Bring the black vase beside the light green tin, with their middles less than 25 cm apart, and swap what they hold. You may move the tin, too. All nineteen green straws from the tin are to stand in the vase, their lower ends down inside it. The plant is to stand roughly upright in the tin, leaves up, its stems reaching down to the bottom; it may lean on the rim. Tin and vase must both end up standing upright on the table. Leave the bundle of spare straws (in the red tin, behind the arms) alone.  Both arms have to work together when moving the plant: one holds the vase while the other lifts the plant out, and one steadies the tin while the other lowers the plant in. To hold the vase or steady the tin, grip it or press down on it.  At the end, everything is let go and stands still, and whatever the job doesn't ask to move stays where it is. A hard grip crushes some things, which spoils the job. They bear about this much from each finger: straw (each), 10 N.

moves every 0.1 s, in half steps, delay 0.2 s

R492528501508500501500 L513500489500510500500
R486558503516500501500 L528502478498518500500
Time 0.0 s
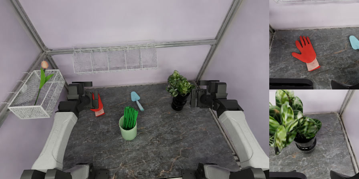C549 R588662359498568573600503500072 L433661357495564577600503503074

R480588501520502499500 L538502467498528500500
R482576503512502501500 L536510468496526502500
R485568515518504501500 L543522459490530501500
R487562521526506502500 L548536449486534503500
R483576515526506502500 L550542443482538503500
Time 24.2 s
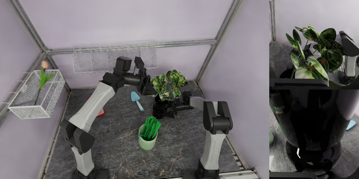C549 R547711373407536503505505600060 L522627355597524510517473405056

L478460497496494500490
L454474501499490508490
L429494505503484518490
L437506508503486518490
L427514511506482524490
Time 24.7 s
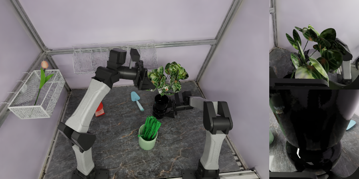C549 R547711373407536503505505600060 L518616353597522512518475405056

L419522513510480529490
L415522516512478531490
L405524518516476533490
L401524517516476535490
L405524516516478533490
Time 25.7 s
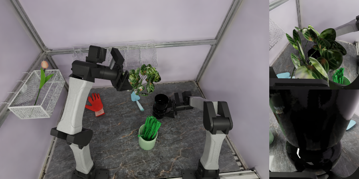C549 R547711373407536503505505600060 L489620357582546533540495408056

R500500500500500500510 L434530463512482535490
R506496502 L450532467512482533490
R512492503 L462542467510482531490
R514486503 L471560458504482534490
R524482502 L471558460508480533490
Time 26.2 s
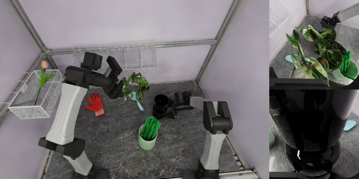C549 R546710372406535502505507600073 L477630349567564539548503412056

R532478500506500496500 L468552468510478531490
R538478501506500496500 L466550472510474529490
R538472495506500496500 L457548479512474529490
R539466489506500496500 L451550483514474527490
R535462484506500496500 L445552486514474525490
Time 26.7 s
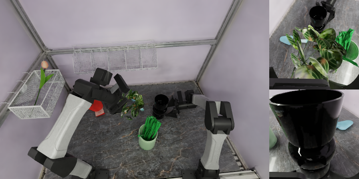C549 R551706373406535503507508599073 L474644338551578536549508413056

R530442474510502497500 L436548492516476523490
R524424468512506495500 L432544497519478521490
R519412459514508495500 L428546499521480521490
R513438463508508495500 L443528506521484515490
R505454456502506496493 L441530508521484517490
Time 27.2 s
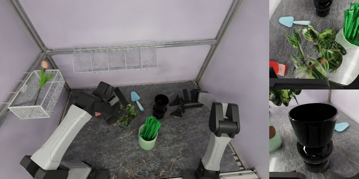C549 R557694369407535508510504599073 L464659330533586538553516417055

R499462452498504496493 L435532512523486520490
R496454442496504496500 L423546505520486523490
R497460454 L435532508519488519490
R493458449498502496491 L439532510519488519490
R488462443496500496493 L441534512521490519490
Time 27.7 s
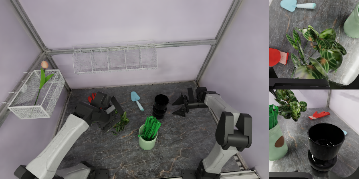C549 R556683363407535512513501599065 L455668327522589540556522420055

R483456433494498496495 L431546505521488521490
R486466445496498494500 L443534506519490517490
R482466443494498494491 L457524513519492513490
R480468439492500493494 L471518520519494509490
R477462430493500491500 L473522518519494509490
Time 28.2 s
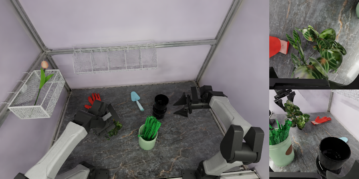C549 R554670354407535513513498599053 L446678325512590542556529422055

R484474441493500491500 L475516516517494509490
R486480441491502489500 L479516517518494507490
R486484439487504487500 L483516519518494505490
R483480433487506485500 L483520517518494505490
R486484441491506487500 L483516515516494505490
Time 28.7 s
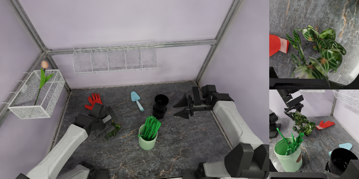C549 R549660344407535511512499599048 L444683325510590543555531423055

R491492449489506487500 L483506515516494503490
R495502460487508489500 L485496517516494503490
R496508466487506487500 L485494515516494503490
R496504470491506489500 L487496513514496503490
R498504474493506489500 L485496511514496503490
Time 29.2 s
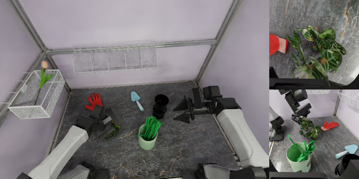C549 R546653334408538511513502599048 L444685326509589544556532423055

R499504480495506490500 L487496509512496503490
R501506482495506490500 L489498507508496505490
R501506486497506490500 L496500506
R501504486499506490500
R501502486499504490500
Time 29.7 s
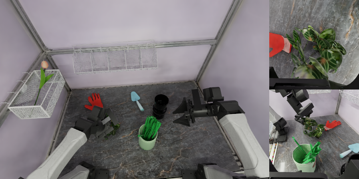C549 R544651329409540511514505599048 L442685327507587549557537427055

R503504492501504490500 L502502498
R506506498501504492500 L502502496
R506506502503504492500 L502502496
R506506502505504492500 L502502496
R506506504505504492500
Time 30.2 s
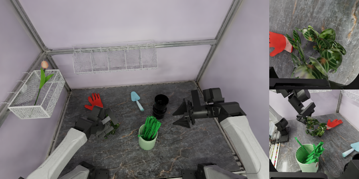C549 R543650327409541511515507599048 L442685328506586550557539427055

R506506504505502492500
R506506504504502494500
R504504504
hold
hold
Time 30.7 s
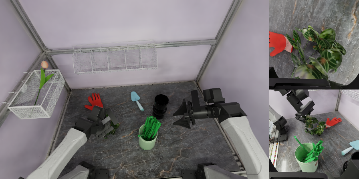C549 R544651327411543512517506598048 L442685328506586550557539427055

hold
hold
L500502498498500500520
L500502498498500500520
L500502498498500500520
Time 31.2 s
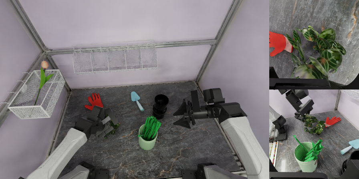C549 R544651327411544513517506598048 L442685328506586550557539427055

hold
hold
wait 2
L500494494
L499486492
L499472486
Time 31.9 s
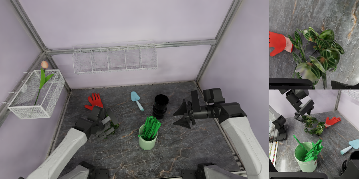C549 R545651327411544513517505598048 L442685327506586550557538427074

L501458484
L501436480
L502426474506500496500
L496412464506500496500
L493406455
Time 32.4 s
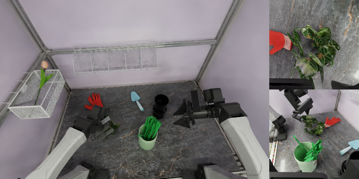C549 R544651327411544513517505598048 L442679324506588548556536426074

L505426478507506486500
L516452505508512474500
L528476526507518462500
L539478541511526455500
L556470556517534451500
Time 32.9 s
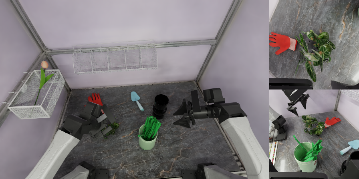C549 R544651327411544513517505598048 L443669321514586549560532426074

L566466567524538447500
L563464570524538447500
L559462572526538446500
L555462570528538446500
L551462570528538446500
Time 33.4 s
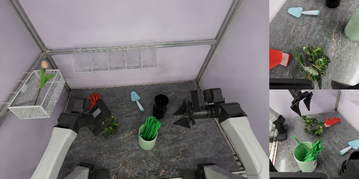C549 R544651327411544513517505598048 L449668328541578548559517421074

L544464565528538448500
L538468561528538448500
L530470558528536448500
L526470554528534448500
L521472540527528464500
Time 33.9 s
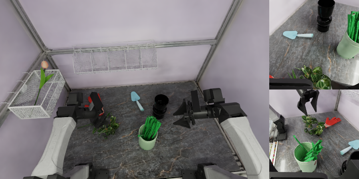C549 R544651327411544513517505598048 L455666340572554543550502413074

L518470537526526466500
L514468535526524468500
L505472538524520470500
L502472532524514478500
L504468524523512480500
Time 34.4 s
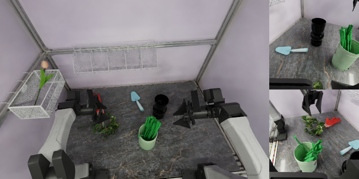C549 R544651327411544513517505598048 L457667345587536535539495408074

L502468524521512479500
L500472528520512477500
L498476530518512477500
L499476522517512481500
L499476514517508487500
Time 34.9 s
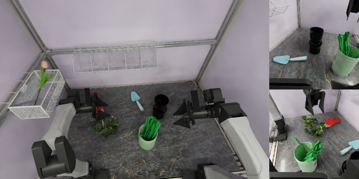C549 R544651327411544513517505598048 L458666349593522531533494406074

L497476508517504491500
L498478504514502495500
L496480506512500497500
L493482508512500497500
L493484510510500499500
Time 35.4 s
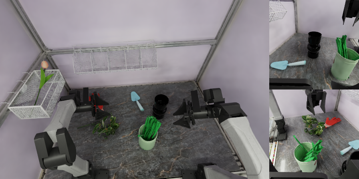C549 R544651327411544513517505598048 L459665350595515527528494404074

L495488508508500499500
L500496504
hold
L500504500
L500506500
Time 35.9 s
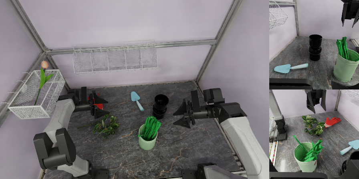C549 R544651327411544513517505598048 L458662351595513528528499404074

L500506500
L500506500
L500506500
L500504500
L500504500
L500504500
L500504500
L500504500
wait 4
